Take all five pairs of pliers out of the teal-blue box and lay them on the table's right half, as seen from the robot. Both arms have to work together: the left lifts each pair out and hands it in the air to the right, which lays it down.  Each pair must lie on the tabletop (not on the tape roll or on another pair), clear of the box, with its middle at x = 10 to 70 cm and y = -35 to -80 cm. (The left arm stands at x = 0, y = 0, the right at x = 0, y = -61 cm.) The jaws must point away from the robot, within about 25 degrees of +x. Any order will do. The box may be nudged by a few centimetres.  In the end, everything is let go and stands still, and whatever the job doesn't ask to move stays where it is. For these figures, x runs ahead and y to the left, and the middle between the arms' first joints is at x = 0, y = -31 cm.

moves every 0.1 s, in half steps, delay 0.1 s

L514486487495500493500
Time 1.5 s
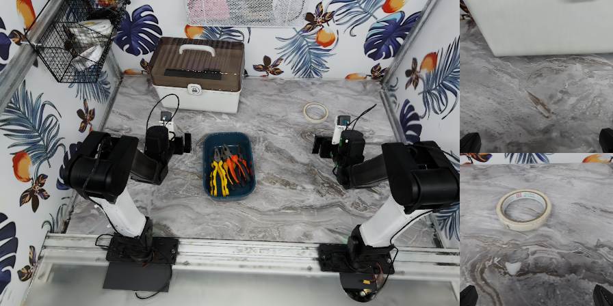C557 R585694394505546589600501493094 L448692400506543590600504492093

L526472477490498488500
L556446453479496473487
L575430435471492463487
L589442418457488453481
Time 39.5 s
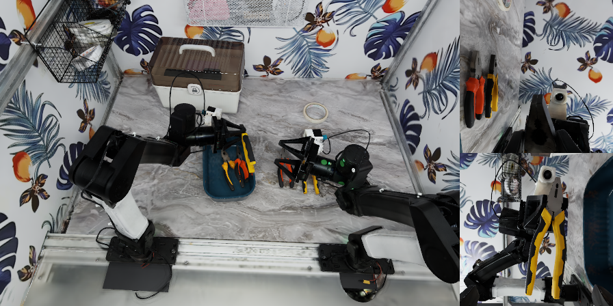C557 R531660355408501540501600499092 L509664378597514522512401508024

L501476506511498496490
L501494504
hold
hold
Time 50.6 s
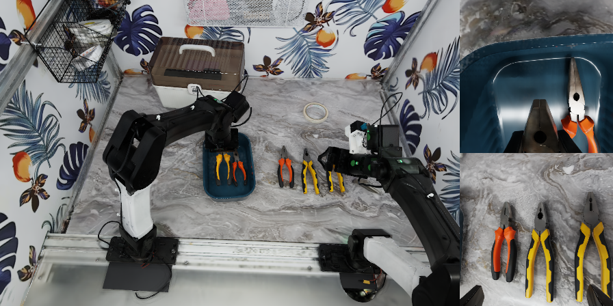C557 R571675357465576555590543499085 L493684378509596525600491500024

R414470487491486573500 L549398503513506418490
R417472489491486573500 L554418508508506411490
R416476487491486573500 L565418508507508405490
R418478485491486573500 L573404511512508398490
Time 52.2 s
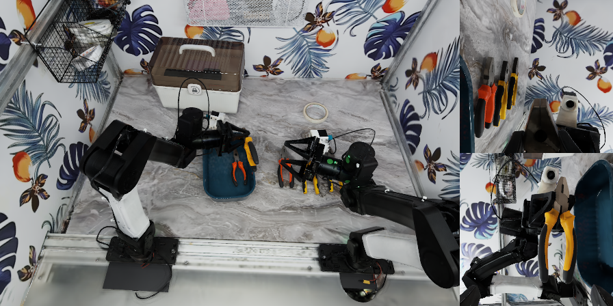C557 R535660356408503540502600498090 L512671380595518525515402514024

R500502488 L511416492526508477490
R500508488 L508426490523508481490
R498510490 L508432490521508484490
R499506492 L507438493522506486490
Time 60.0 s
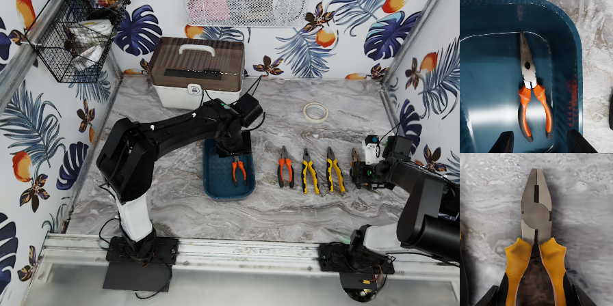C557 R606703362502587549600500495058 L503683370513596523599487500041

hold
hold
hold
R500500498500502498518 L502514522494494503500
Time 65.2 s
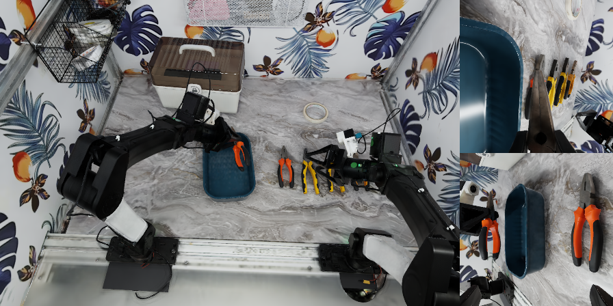C557 R552672353418539542543590499091 L506674377582552523550415516018

R388414521499494584500 L559390511528520401490
R397410523502498579500 L549396509530518409490
R422418519505500562500 L535396504529516427490
R448426516509504547500 L522396498533514445490
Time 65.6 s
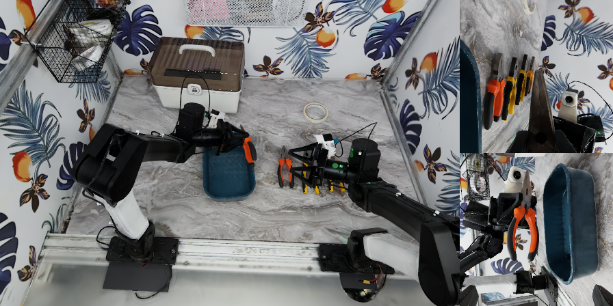C557 R537670354408517536515599492093 L512673379595524522520404517018

R475426517514508534500 L513396494533512461490
R495434519516510521500 L507404493533510471490
R501454516512508512500 L504422491529508480490
R500474510507506507500 L502434491526506485490
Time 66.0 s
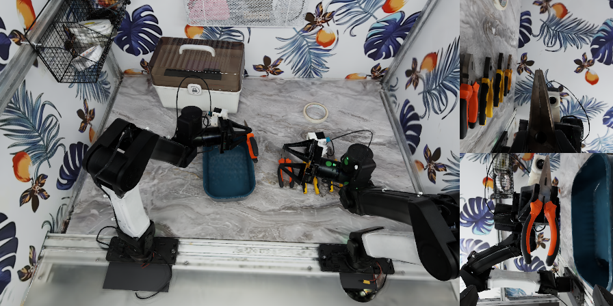C557 R534663354407504537503600496093 L514668380597512521509401512018

R500482510505506505500 L501442492522506488490
R500486510503506504500 L501446494522506488490
R499492508 L501452494519504490490
R499496506 L500462498515502491490
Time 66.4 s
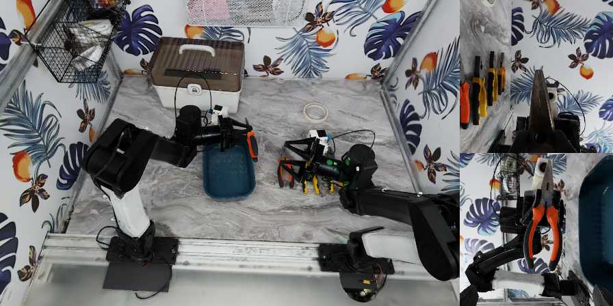C557 R534661355408502539501600498093 L514664379598507519506400506018

R501498504 L500476500509500494490
L498490502
L499500504
L499504504
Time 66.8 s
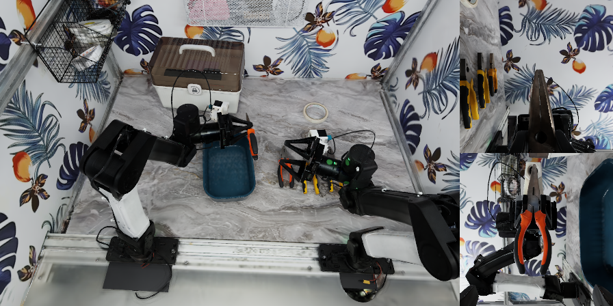C557 R534661356408501540500600498093 L514660378598503518503400502018

L501504504
L500504502
L500504502
L500504502
L500504502
L500504502
L500504502
L500504502
L500504502
L500504502
L500504502
L500504502
R471498509
R441496521500502498500
R407496536499502496490
R393494550501508496490
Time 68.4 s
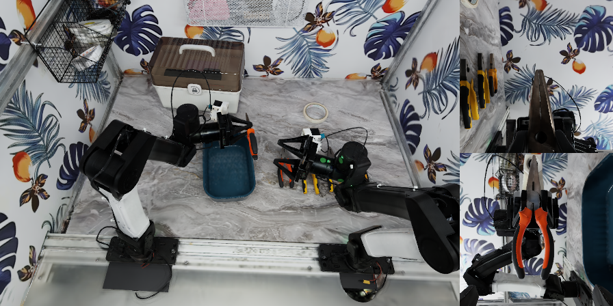C557 R525660357406502535501600497089 L514660378598503518503400502018

R412500553502512498489
R436504549502516498494
R472504534502516500486
R492494522504512501489
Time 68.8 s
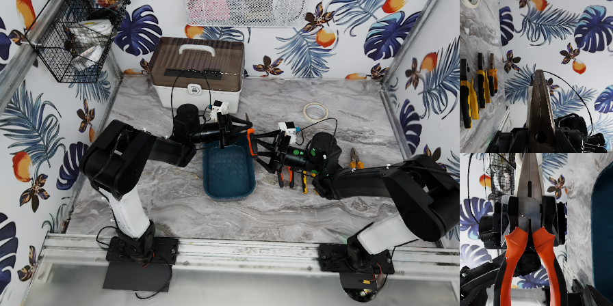C557 R512661363407505537504600495073 L514660378598503518503400502018

R502492512504508501494
R501492508504506501500
R501492506504504501500
R501492504504504501500
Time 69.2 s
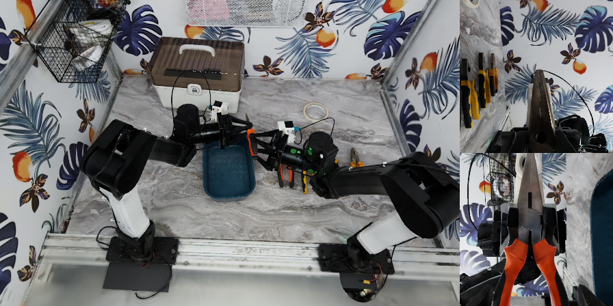C557 R512661364408505540503600495068 L514661379598503518503400503018

R500492502504502501460
R500494500504500501460
R500496498502500502460
R500496498502500500460
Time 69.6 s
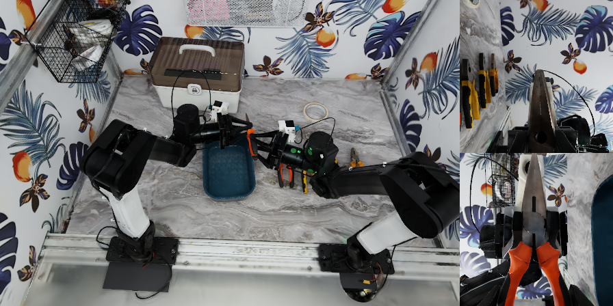C557 R512661365409504540503600496054 L514661379598504518503400502018

R500496498502500500460
L500498498500500500528
L498498498500500500528
R525498493504500497490 L480498493500500500523
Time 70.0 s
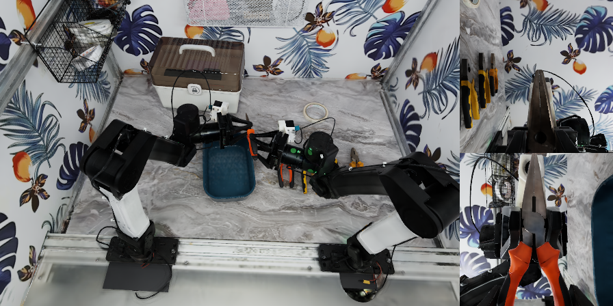C557 R512661364409505541504600496054 L514660379598503518503400502044

R552498486503500495490 L465504488
R568514516505502473490 L439506479
R570530548507504450490 L422506466
R552548574505504430490 L423506459
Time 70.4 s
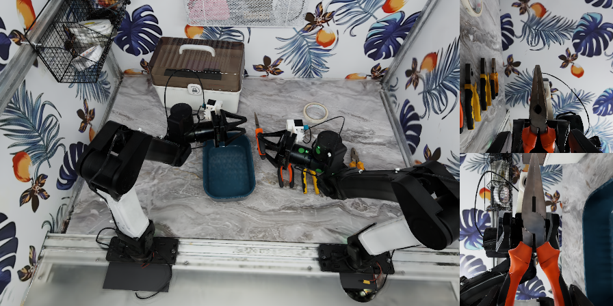C557 R521661368412512546513599500054 L506660380597503522502400503045

R539562580501502418490 L433506457500508502500
R539576578498504413490 L451508456500510502500
R543596579495506407490 L460512459498510502500
R551606578493510406490 L477514466498510502500
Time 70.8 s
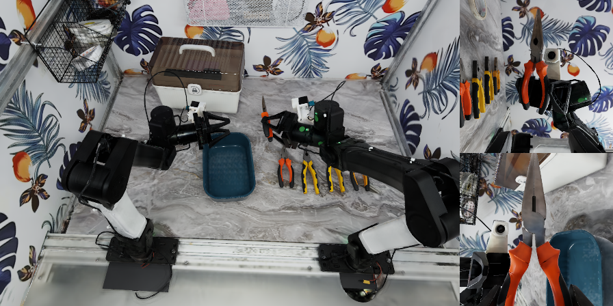C557 R525664384424540551549587505054 L496659378597502523502400502045

R557598579495512405490 L491514471498508502500
R560586580497512405490 L499516474498508502500
R562574584499514407490 L500516476498506502500
R561570586501512406490 L500516476498506502500
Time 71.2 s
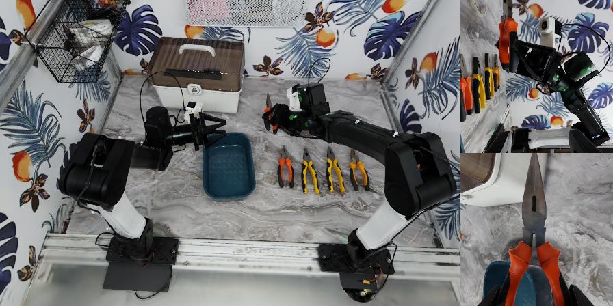C557 R531675400452568556582557501054 L495658377598502521502400502045

R563570586501514408490 L500516478498506502500
R563582578496512415490 L499510482
R561594566492512422490 L500504490
R552596539487510441490 L501502494
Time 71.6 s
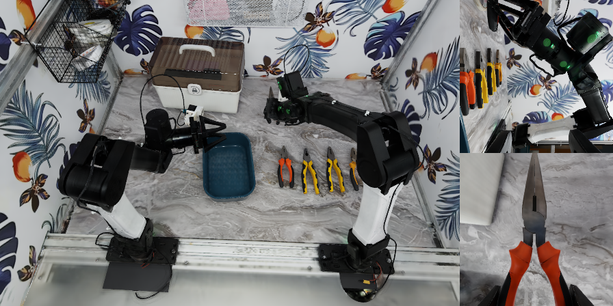C557 R536686414484580558598520499054 L494660374598503519502400502045

R540592517484508456490
R530574498485506472490
R520558498487506482490
R514542497490504490490
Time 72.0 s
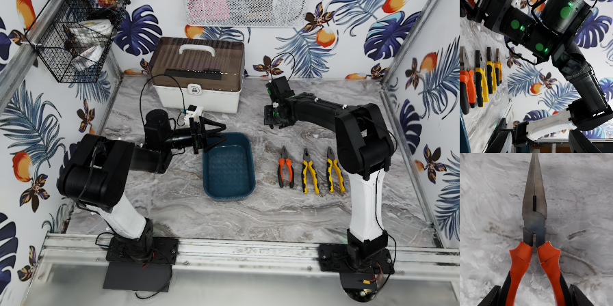C557 R540699416499585553600502498054 L494660374598503519502400501045

R510536500491506494490
R510532498491506496490
R510528498493506495490
R511522496493506495490
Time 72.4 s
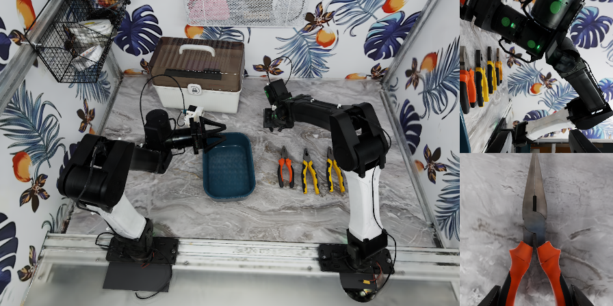C557 R540702417501586551600501498054 L494660374598503519503400502045

R511518496493506495490
R511514496495506497490
R509514496495506497490
R511514494495506497490
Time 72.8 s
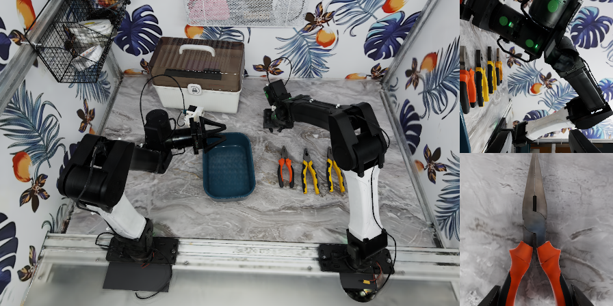C557 R540703417501586551600500497054 L494660374598503519503400502045

R511514494495506497490
R509514494495504497490
R507512495495504497490
R506506497
hold
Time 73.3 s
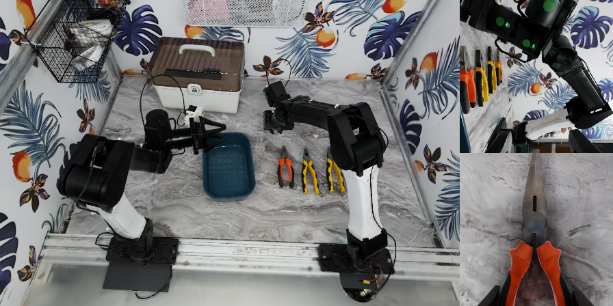C557 R541705416504587549600498496054 L494660374598503519503400502045

R500496502
R500496502
hold
R500498500500500502517
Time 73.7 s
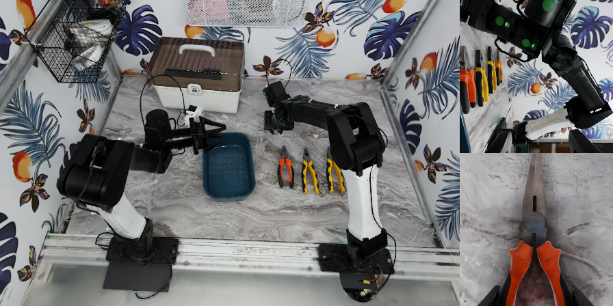C557 R541705416504587549600498496054 L494660374598503519503400502045

R500496500500500502517
R500496500500500502516
R500494500
R499462496507498503500
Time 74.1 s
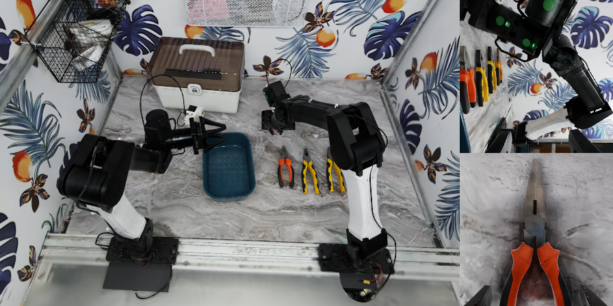C557 R541705416504587549600498495070 L494660374598503519503400502045

R499426492513498506500
R498390478515498505506
R499366462517498503506
R499384451512500498507
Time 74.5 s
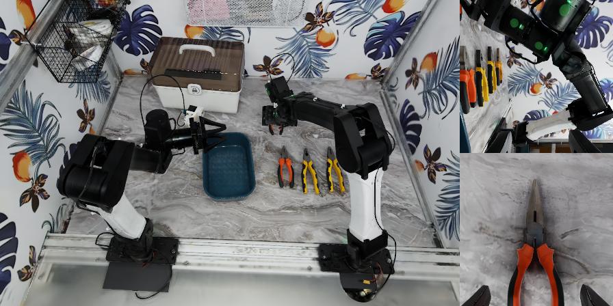C557 R541691417501582557600502495076 L494660374598503519503400502045

R501420441503500493505
R507474448492500491500
R513508459488500490500
R513520469488500492500
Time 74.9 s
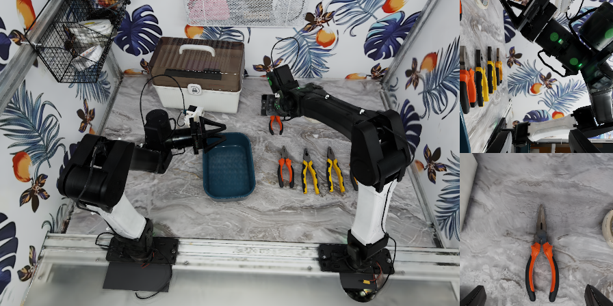C557 R540678413502579561600501495080 L494660374598503519503400502045

R510518476491500494500
R508516478491500496500
R506514479491498498500
R505512481493498497500
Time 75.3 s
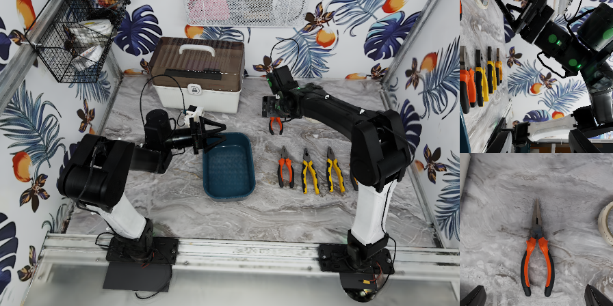C557 R541680411504581559600499495080 L494660374598503519503400502045

R501506486
R499496492
R498490498
R498490500
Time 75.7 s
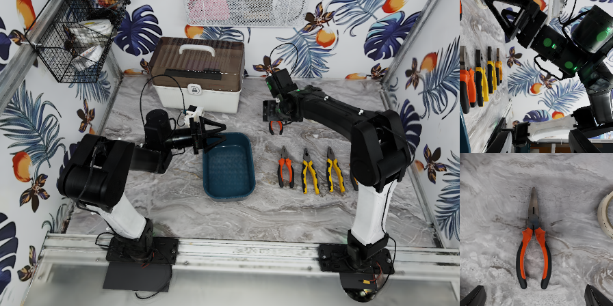C557 R541681409504582557600498495080 L494660374598503519503400502045

R498496502
hold
R498504500
R498504500
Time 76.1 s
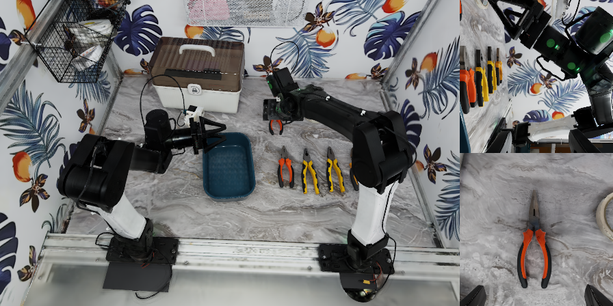C557 R541680409504582557600498495080 L494660374598503519503400502045

R498504500
hold
hold
hold
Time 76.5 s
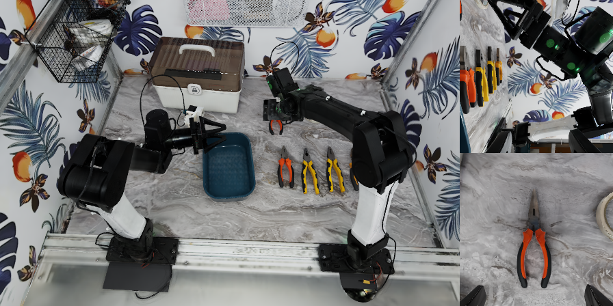C557 R541680409504582557600498495080 L494660374598503519503400502045

hold
hold
hold
hold
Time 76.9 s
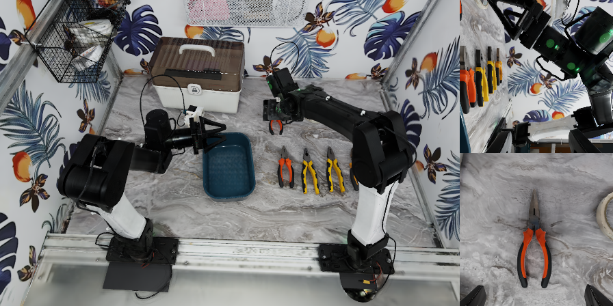C557 R541680409504582557600498495080 L494660374598503519503400502045

hold
hold
hold
hold
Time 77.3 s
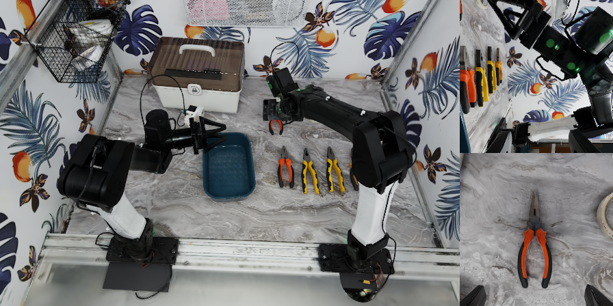C557 R541680409504582557600498496080 L494660374598503519503400502045

done
